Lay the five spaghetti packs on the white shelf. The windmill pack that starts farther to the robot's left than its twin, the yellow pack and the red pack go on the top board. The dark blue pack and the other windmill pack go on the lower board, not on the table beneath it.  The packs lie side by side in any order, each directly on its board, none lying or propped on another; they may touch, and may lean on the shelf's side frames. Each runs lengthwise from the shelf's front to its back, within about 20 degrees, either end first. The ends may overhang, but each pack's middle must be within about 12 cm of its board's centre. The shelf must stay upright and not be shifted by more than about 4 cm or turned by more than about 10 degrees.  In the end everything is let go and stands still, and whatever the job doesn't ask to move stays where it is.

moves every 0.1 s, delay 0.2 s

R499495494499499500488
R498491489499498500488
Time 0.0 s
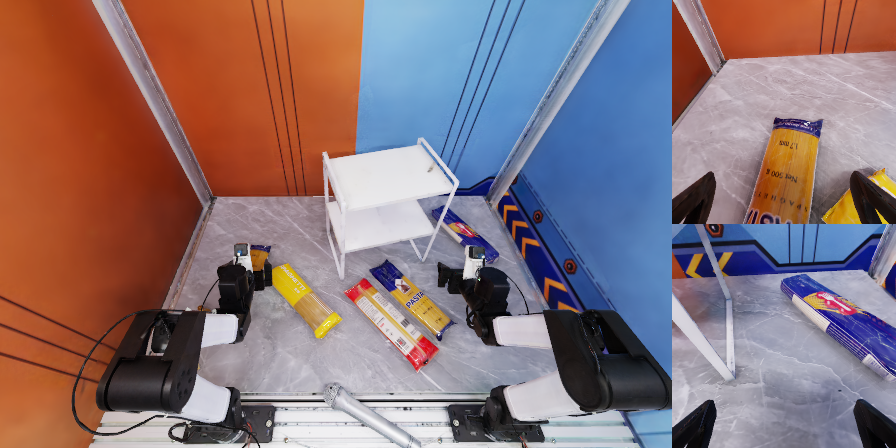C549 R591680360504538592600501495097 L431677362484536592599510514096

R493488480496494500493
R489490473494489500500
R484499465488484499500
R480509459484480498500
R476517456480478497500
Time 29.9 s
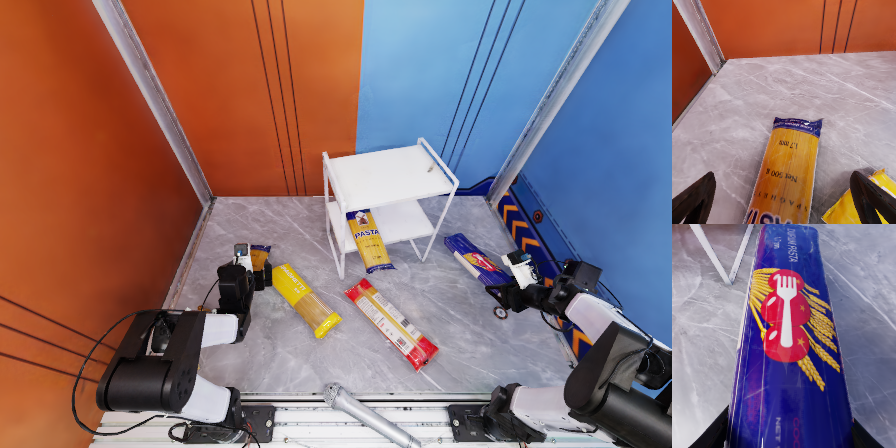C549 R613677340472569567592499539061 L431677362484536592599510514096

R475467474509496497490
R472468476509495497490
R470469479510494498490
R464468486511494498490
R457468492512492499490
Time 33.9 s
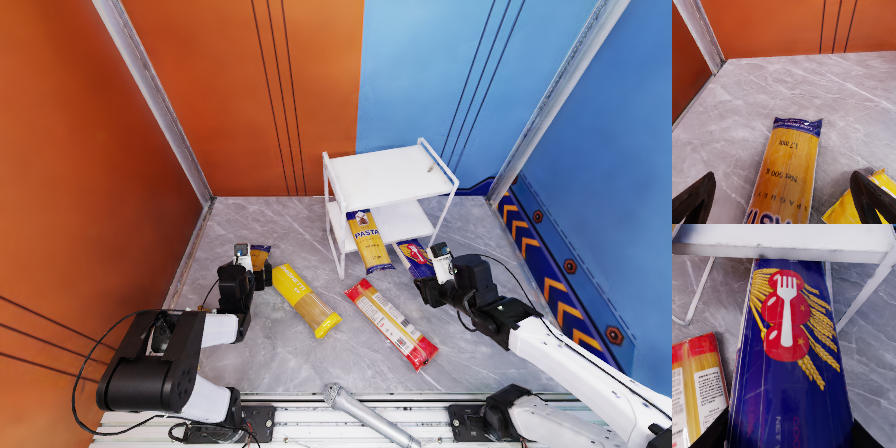C549 R560666341477565572595498531061 L431677362484536592599510514096

R490438537527503509490
R489438539527503509490
R490438538527503509490
R490438537527503510490
R490437538527502510490
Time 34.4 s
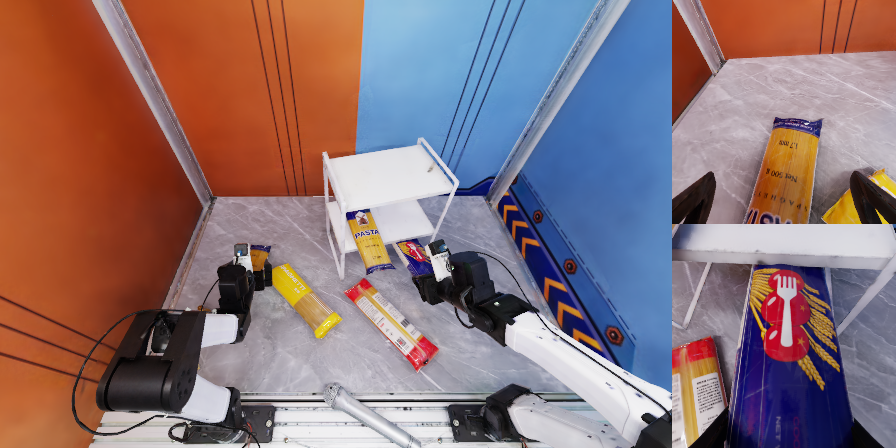C549 R560666343478566572595498530061 L431677362484536592599510514096

R490437537527502510490
R490437537527502510490
R490437536528502510490
R490437538528502510490
R490437538528502510490
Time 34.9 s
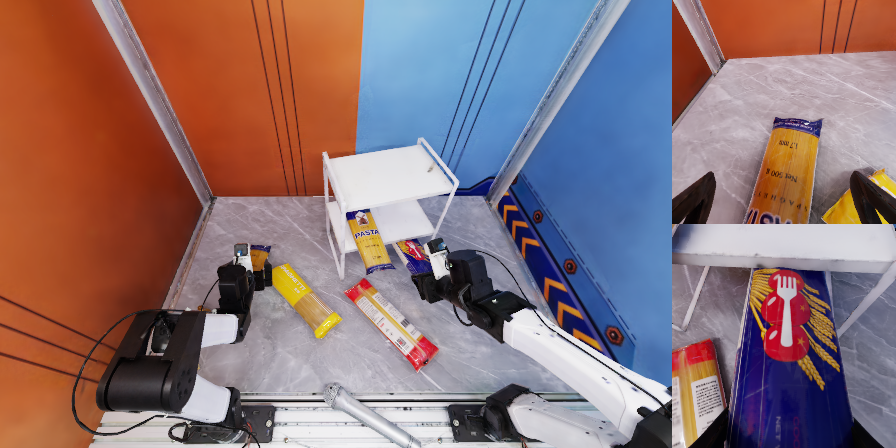C549 R559666344478566572595498530061 L431677362484536592599510514096

R490436537528503510490
R491436536527503510490
R491436535527502510490
R491436535527502510490
R491436535527502509490
R491437534527502509490
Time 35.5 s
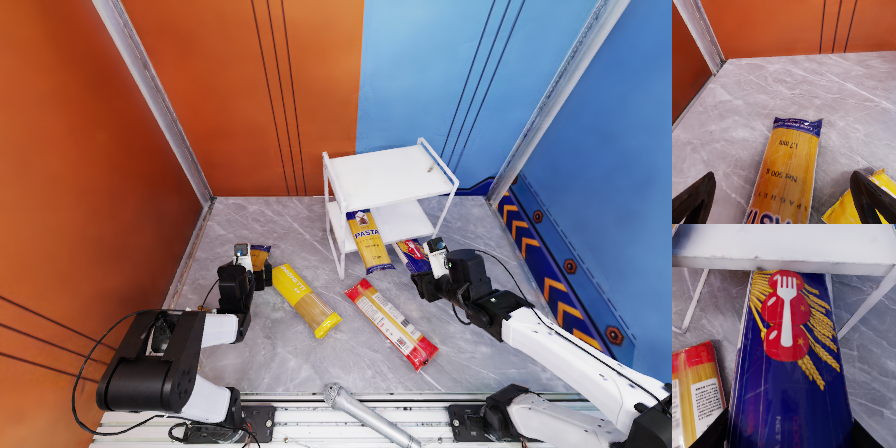C549 R559666345478566572595498530061 L431677362484536592599510514096

R490438534527502510490
R490438532527502510490
R490439532527501510490
R490440531527501510490
R490440531527501510490
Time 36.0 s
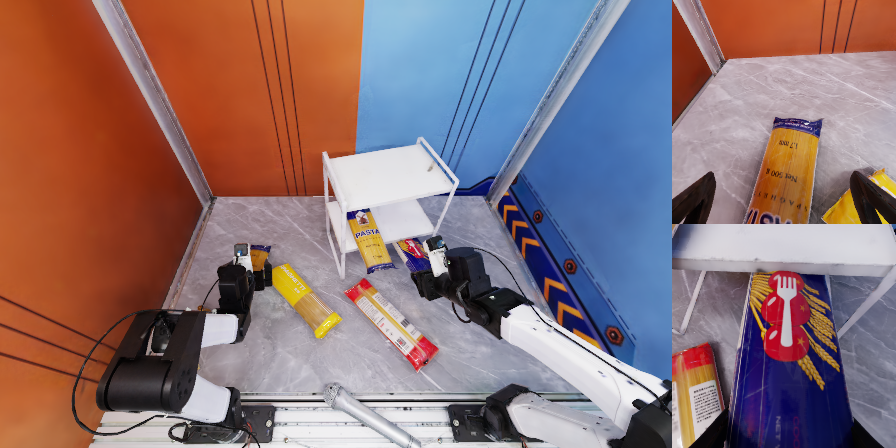C549 R559666346479566572596498530061 L431677362484536592599510514096

R489441530527501510490
R489442530527501510490
R489443530527501510490
R490443530527501510490
R490444530527501510490
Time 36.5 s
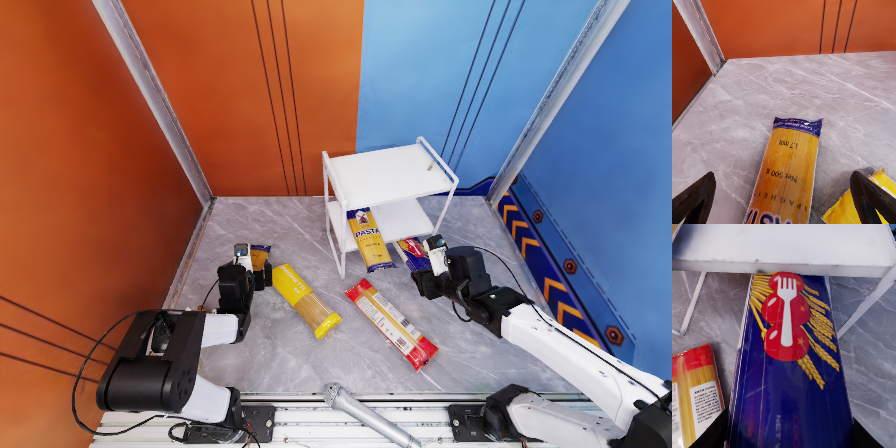C549 R559665346480566572596497529061 L431677362484536592599510514096

R489444530527500510490
R488445529527500511490
R488445529527500511490
R487445529527500511490
R489452526523500510490
R490459522520500509490
R492467518516500508490
R493476514513500507490
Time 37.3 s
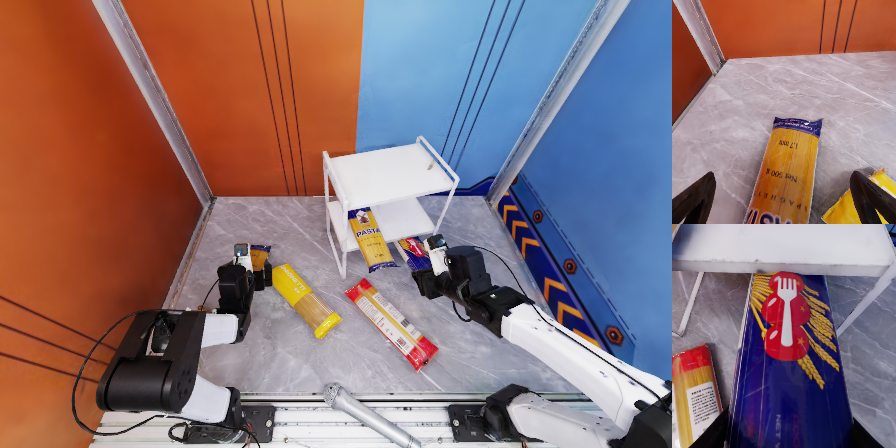C549 R560665346481566573596496528061 L431677362484536592599510514096

R493482513510501506490
R493489511508501506490
R493493511507501506490
R494497511506501505490
R494501509504501505490
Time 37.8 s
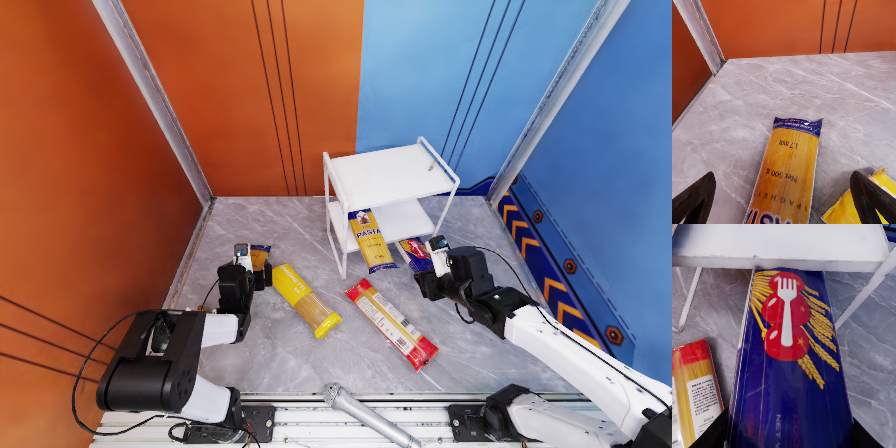C549 R561665344482568571596496528061 L431677362484536592599510514096

R495503508503501504490
R495505507502501504490
R496508506502501504490
R496511505501501504490
R496514504500501503490
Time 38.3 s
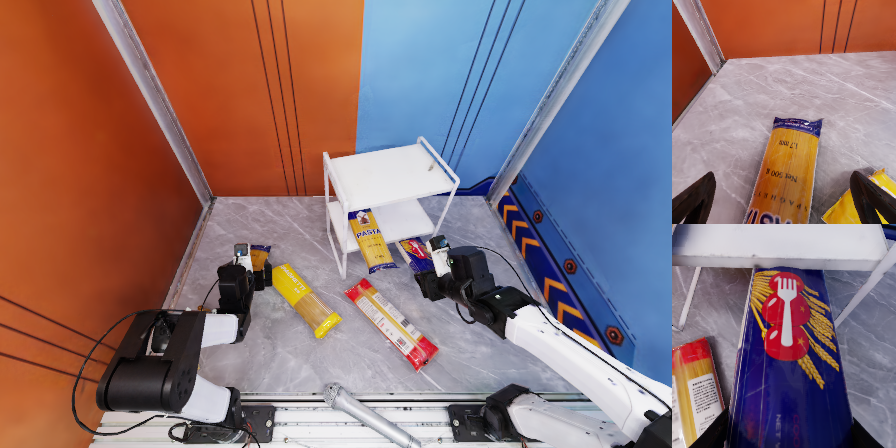C549 R561664344482568571596496528061 L431677362484536592599510514096

R496514504500501503490
R496514504500501503490
R496514504500501503490
R496514504500501503490
R497513504
R497513505
R497513505
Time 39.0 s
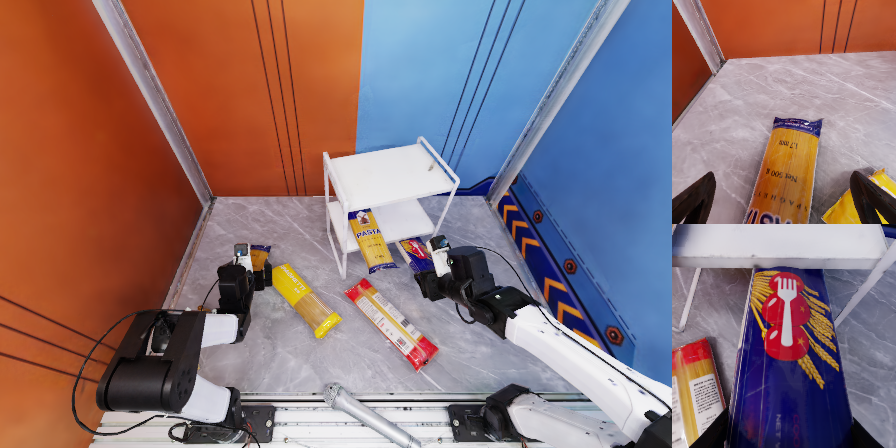C549 R561664344482568571596497527061 L431677362484536592599510514096

R496512504
R496510503
R496507501
R497506500
R497505499
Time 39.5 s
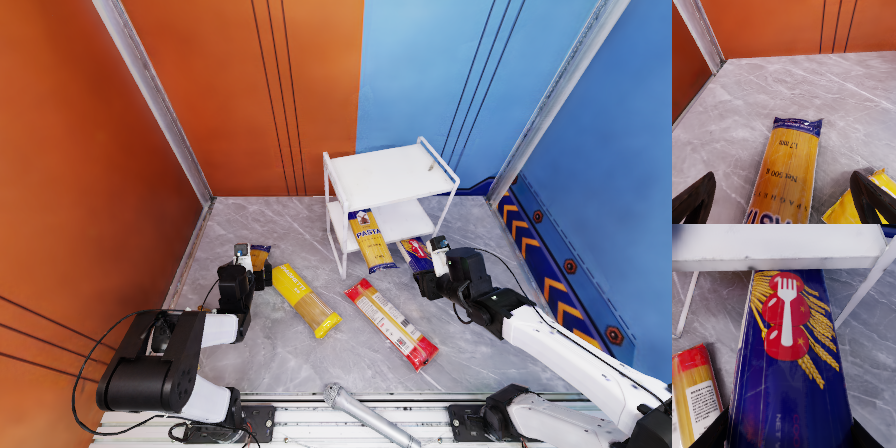C549 R561666345483567572597498524061 L431677362484536592599510514096

R498505498498497500490
R498504497498497500490
R497504497498498500490
R497504496
R499504497
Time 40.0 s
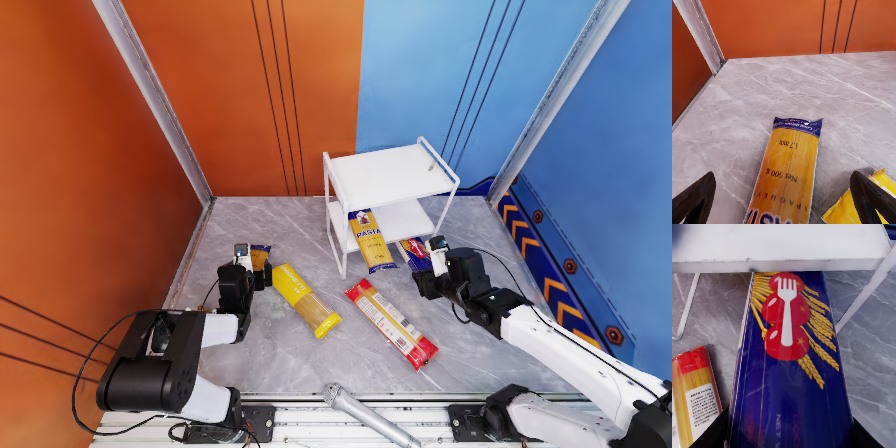C549 R560666346482566573597499525061 L431677362484536592599510514096

R501504498
R501503498
R500503497
R501503498
R501503498
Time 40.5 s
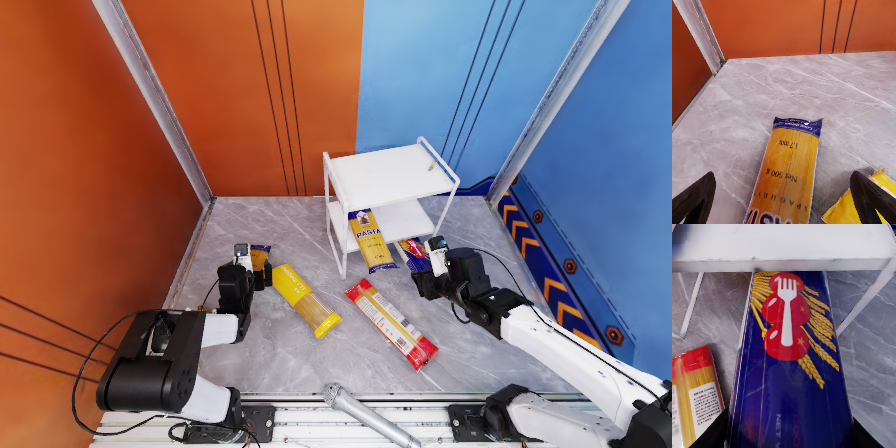C549 R560666346481566572596499526061 L431677362484536592599510514096

R505505487
R508506476497500499490
R513506463496500499490
R514502456496500499490
R511501463497500499490
R512504461496500498490
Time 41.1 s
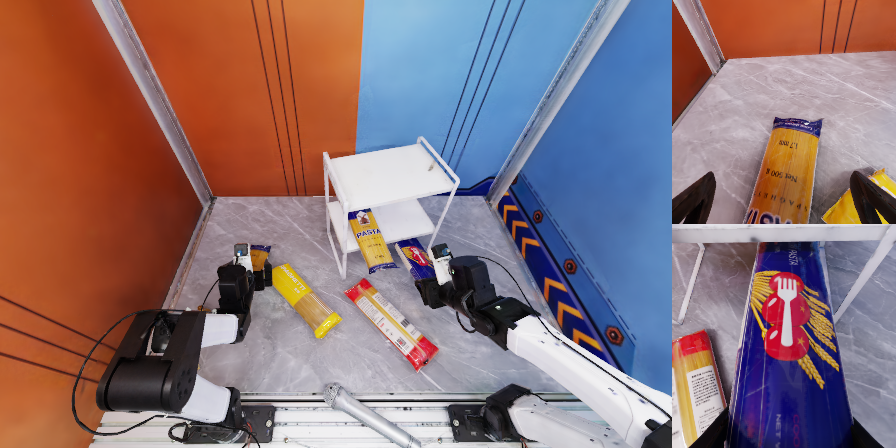C549 R562668341481568571596499526061 L431677362484536592599510514096

R515508458494501498490
R518510454494501498490
R519504453496502498490
R520499454497502498490
R517489462500502499490
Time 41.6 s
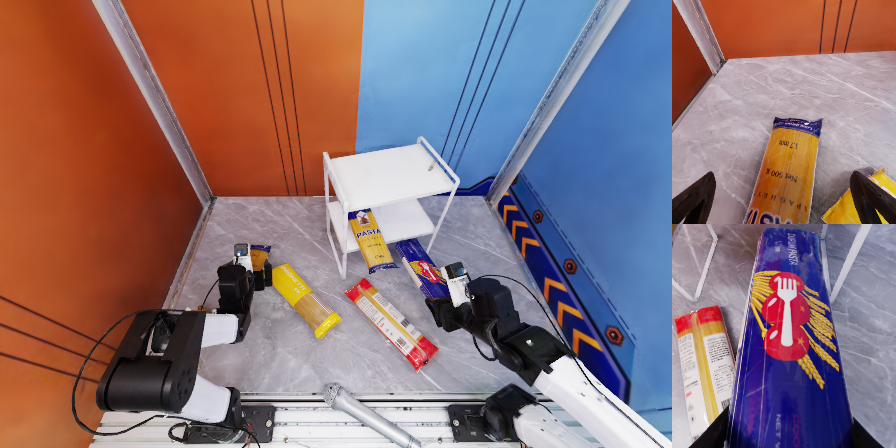C549 R565666327479566572596500529061 L431677362484536592599510514096

R516483471503502500490
R512478487505503500490
R507470499508503501490
R500465517510503502490
R495463530512503503490
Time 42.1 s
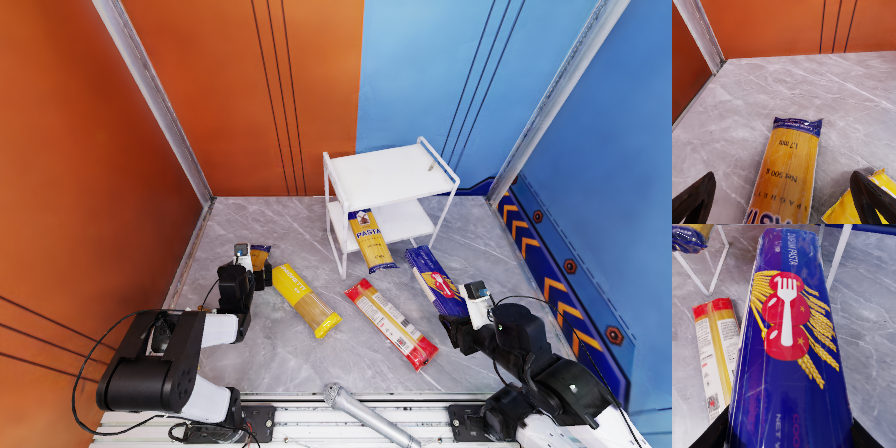C549 R569661315476561575595500530061 L431677362484536592599510514096

R494468530511503503490
R491469536512503503490
R489468541513502504490
R488465546514502504490
R487464551515502505490
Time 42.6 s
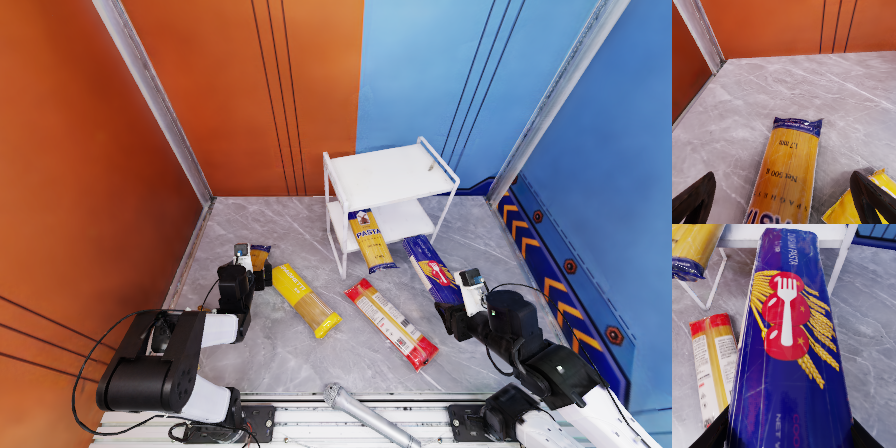C549 R567658322478559578596499529061 L431677362484536592599510514096

R485465552515502505490
R485466548514501505490
R486466544513501505490
R488466538513500505490
R490467534512500505490
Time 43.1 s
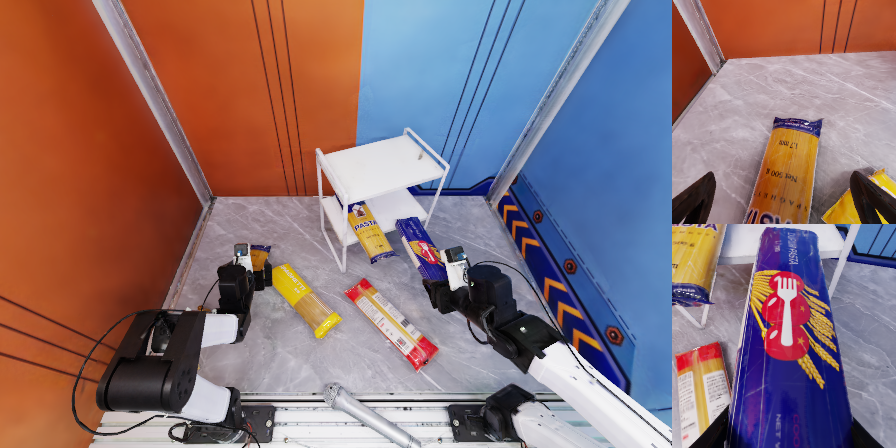C549 R563658337479556580596498527061 L431677362484536592599510514096

R491468530511500505490
R493469522510500504490
R494469519510500504490
R495471518509500504490
R495473519508501504490
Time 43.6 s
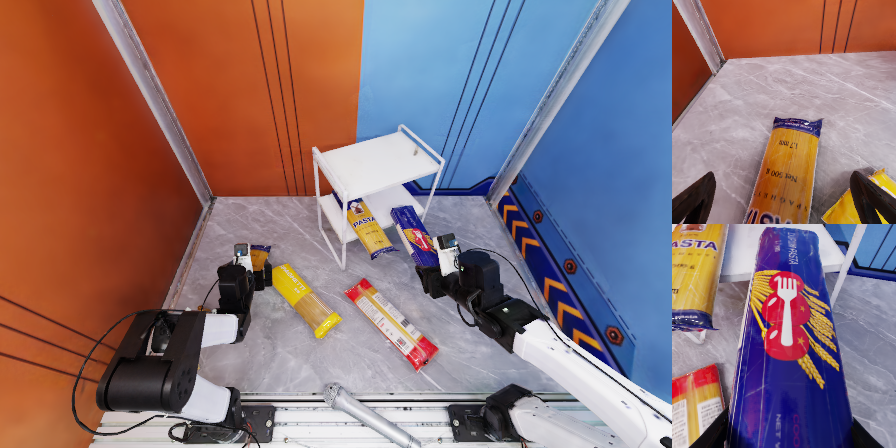C549 R560656346479553582596498526061 L431677362484536592599510514096

R495474519508501503490
R495473518508501503490
R496473518508501503490
R497472516508501503490
R498472513508501503490
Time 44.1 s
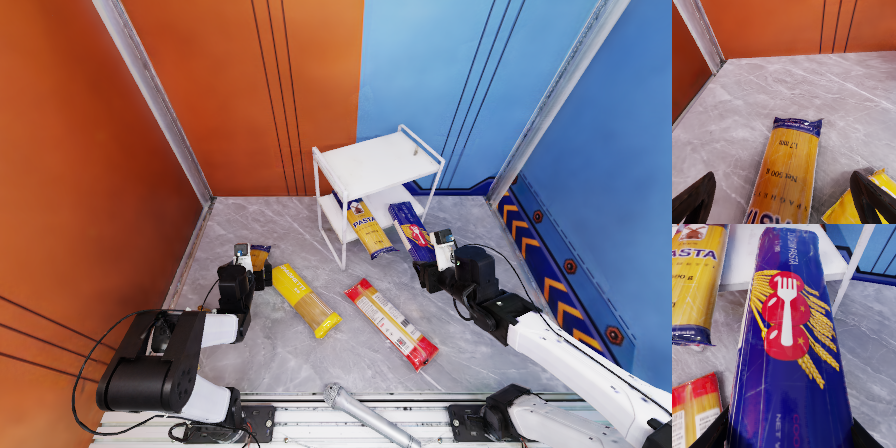C549 R559656349478552582596498527061 L431677362484536592599510514096

R498473511508501503490
R499474510508501503490
R499475510508501503490
R499475509507501503490
R499477508507500503490
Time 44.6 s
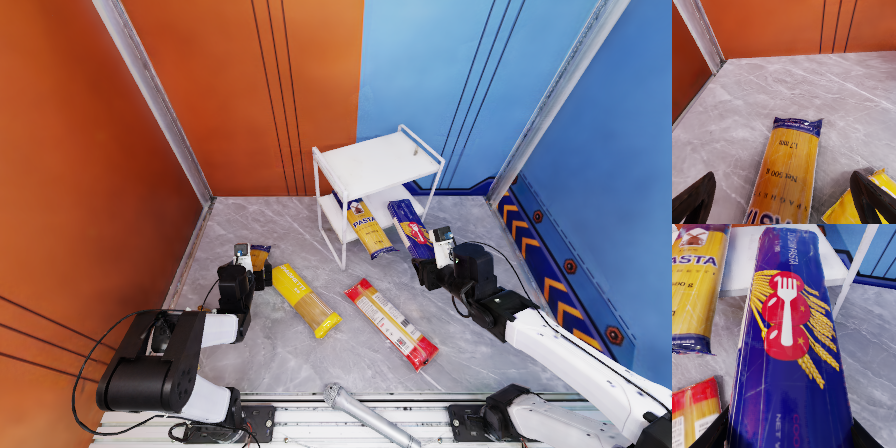C549 R559655351478551583596498526061 L431677362484536592599510514096

R499483506505500502490
R500491503503500501490
hold
R500502498
R500503498
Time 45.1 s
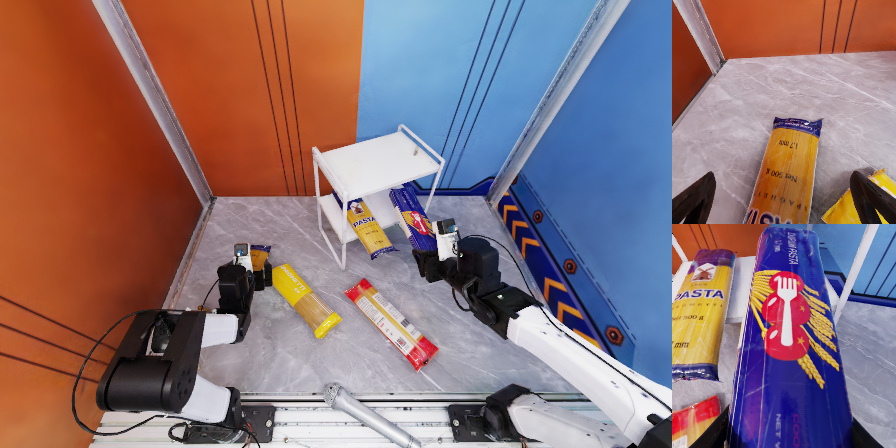C549 R558649354477545586597499526061 L431677362484536592599510514096

R500503498
R497502507498500500490
R495501516497500499490
R493502524496499499490
R493503527495499499490
R494508524494499499490
R494510520494500499490
R495511512494500499490
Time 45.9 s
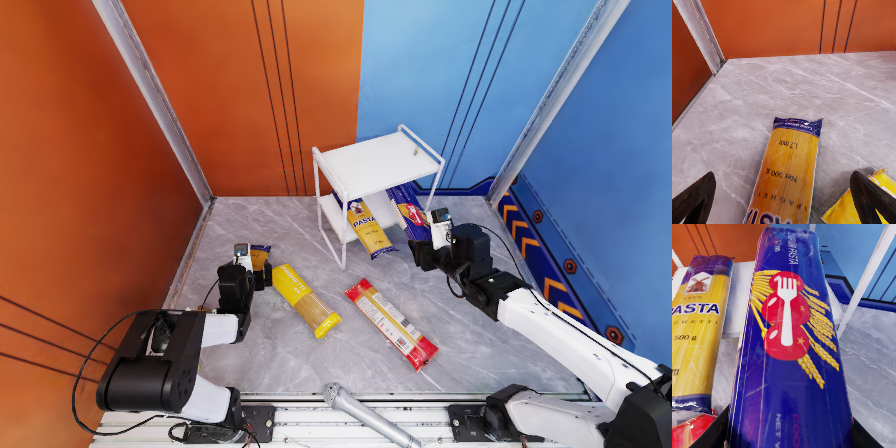C549 R556648361478547586597499526061 L431677362484536592599510514096

R496514508494499498490
R498514505494499499490
R498515505494499499490
R499514503495500499490
R499515502495500498490
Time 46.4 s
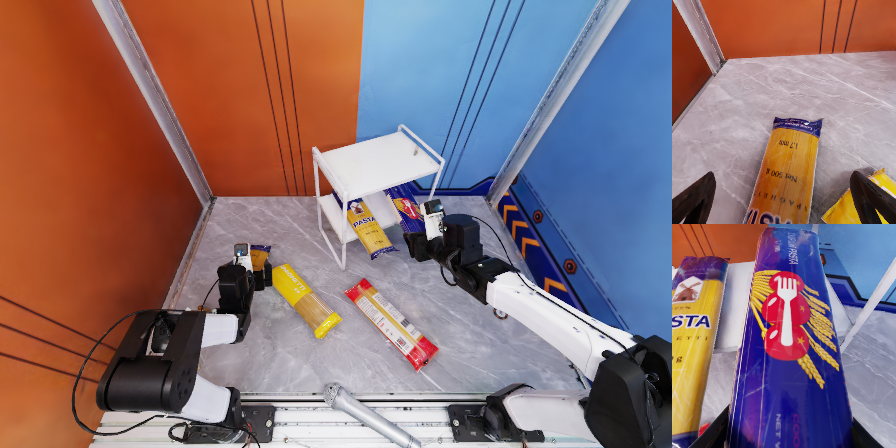C549 R555649367477549584596499526061 L431677362484536592599510514096

R500515502495500498490
R499516502495500499490
R499514501496500499490
R500511500497500499490
R500508500
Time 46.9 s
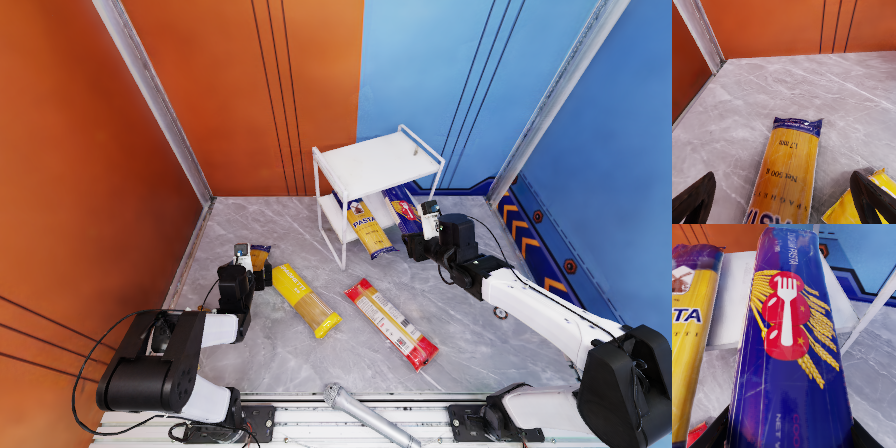C549 R554653368478552583596499526061 L431677362484536592599510514096

R500507500
R500507500
R500507500
R500507500
R500505499
R500503499
R500502499
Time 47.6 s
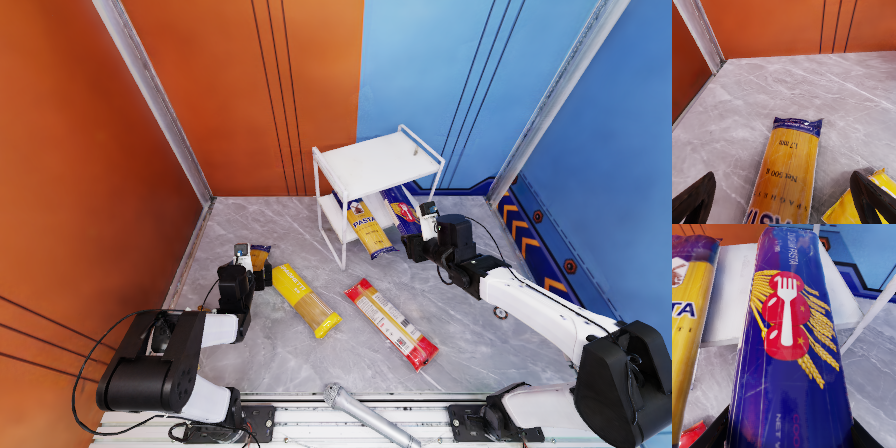C549 R554654369478553582596499526061 L431677362484536592599510514096

hold
R500498502500499500490
R499495504501499501490
R498494512502497501490
R496493519502495500490
R494492526503493500490
R493492526503492500490
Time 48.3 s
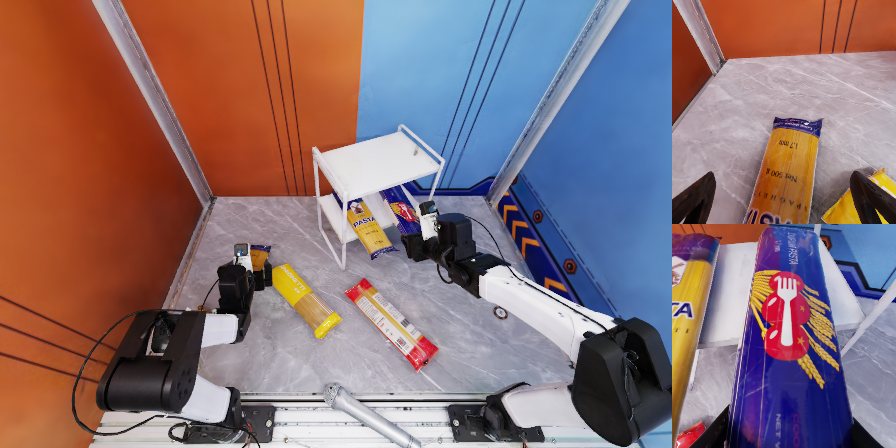C549 R554655369477554581596499527061 L431677362484536592599510514096

R493492520503493501490
R492492517503493501490
R492492515503494501490
R492493514502494501490
R493493512502495501490
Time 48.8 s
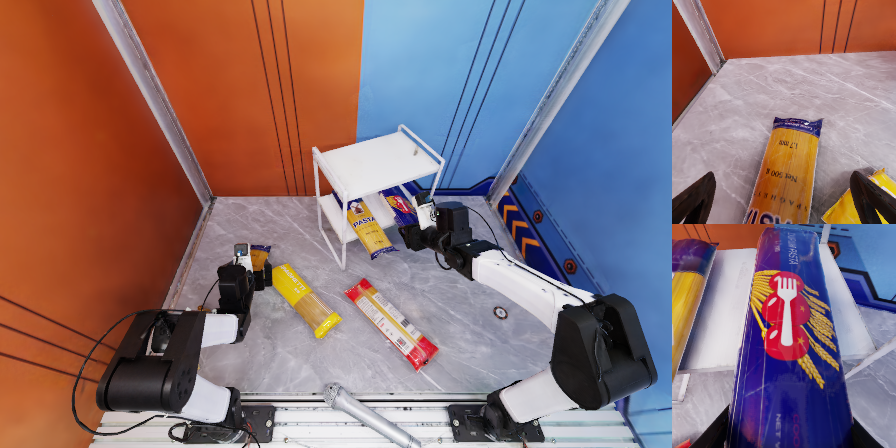C549 R553655379473554580594499533061 L431677362484536592599510514096

R495494509502496501490
R496496507501496501490
R496498507500496501490
R495499509500496500490
R495499507500496500490
